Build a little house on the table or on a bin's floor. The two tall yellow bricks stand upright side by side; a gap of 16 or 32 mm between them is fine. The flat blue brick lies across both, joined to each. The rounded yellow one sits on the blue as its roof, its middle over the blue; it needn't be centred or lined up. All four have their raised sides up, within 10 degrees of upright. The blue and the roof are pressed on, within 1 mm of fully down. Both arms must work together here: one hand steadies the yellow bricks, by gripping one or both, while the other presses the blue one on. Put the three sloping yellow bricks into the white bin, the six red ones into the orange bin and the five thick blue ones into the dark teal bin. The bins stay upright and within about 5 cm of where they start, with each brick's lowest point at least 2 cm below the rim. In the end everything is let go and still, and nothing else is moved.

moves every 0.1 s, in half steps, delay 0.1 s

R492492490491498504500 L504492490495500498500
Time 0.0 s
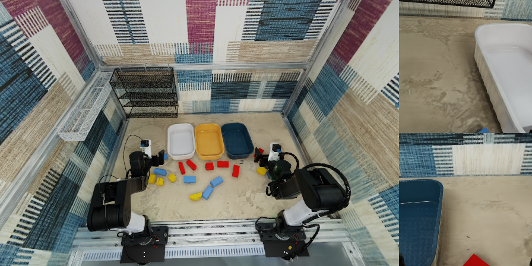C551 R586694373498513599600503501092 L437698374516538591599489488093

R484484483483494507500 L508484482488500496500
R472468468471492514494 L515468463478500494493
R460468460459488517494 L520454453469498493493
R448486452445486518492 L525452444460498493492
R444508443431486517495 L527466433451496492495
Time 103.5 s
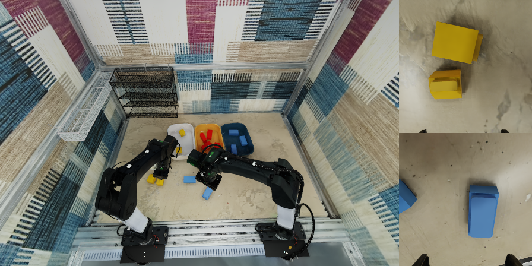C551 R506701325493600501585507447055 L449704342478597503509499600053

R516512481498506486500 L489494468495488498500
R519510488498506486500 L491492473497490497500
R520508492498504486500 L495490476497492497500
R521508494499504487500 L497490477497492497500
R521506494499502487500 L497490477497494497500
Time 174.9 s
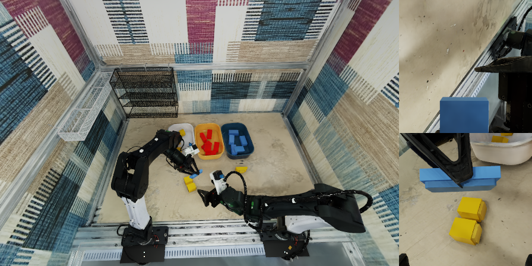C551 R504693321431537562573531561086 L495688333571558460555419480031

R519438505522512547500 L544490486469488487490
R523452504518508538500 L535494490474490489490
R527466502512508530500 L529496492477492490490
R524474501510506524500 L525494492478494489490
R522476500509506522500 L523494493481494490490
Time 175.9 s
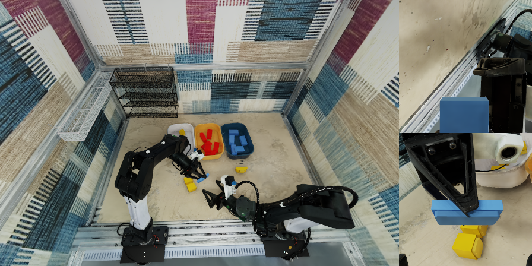C551 R509691321429516569568539562087 L502690329573551455556417496031

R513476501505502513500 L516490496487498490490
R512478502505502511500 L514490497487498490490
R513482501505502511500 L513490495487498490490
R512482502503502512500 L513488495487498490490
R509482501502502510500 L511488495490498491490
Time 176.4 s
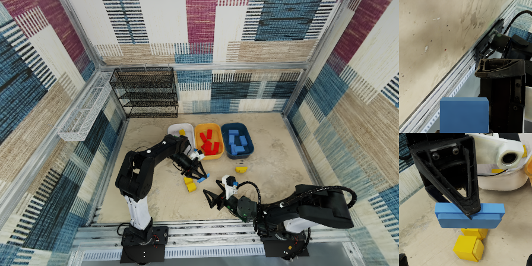C551 R510690320429513569568540562087 L503690329574550455555416499031

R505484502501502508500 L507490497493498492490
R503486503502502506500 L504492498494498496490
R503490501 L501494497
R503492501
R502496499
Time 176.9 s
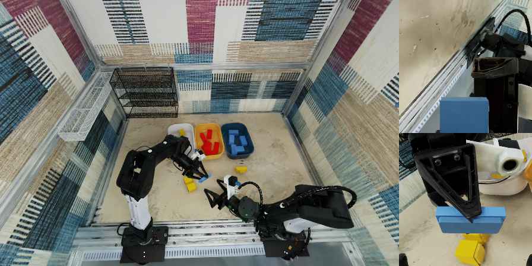C551 R511688321429509570567542562087 L504689328576545454552414503031

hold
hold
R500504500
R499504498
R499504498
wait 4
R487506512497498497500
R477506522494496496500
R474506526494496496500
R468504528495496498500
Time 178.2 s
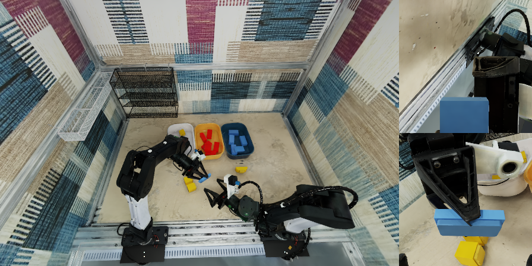C551 R510688322429510570567542562087 L504689328576544453552415503031

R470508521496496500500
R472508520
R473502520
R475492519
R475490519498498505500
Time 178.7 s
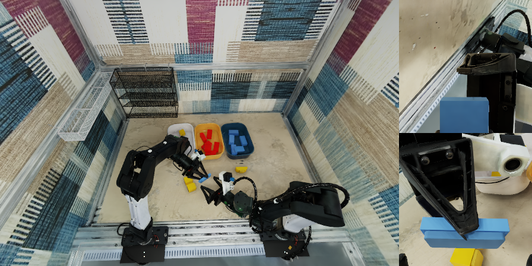C551 R507690325429513569567540562087 L504689328576544453552415503031

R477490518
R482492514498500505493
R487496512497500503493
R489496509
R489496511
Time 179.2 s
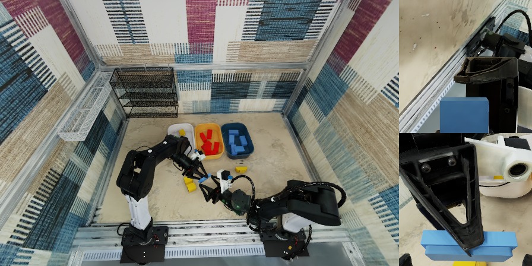C551 R505690326428513569567541562081 L504689328576545453552415503031

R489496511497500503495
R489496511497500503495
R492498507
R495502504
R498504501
